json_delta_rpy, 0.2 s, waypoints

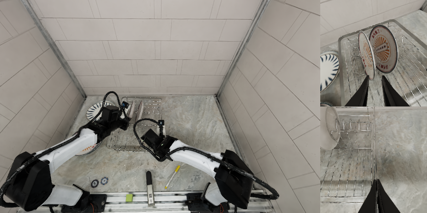R 293 -76 115, 67 -4 -74, -4 -100 1, 2. L 402 126 162, 72 -30 -62, -44 -90 -7, 26. Camera -52 -61 806, 65 -1 -76, -1 -100 1

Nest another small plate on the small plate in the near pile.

{"right": {"position": {"x": 0.1, "y": -0.2, "z": -0.1}, "grip": 0.00}, "left": {"position": {"x": 18.8, "y": -4.5, "z": -20.0}, "rotation": {"roll": -0.5, "pitch": 0.0, "yaw": -1.1}, "grip": 0.30}}
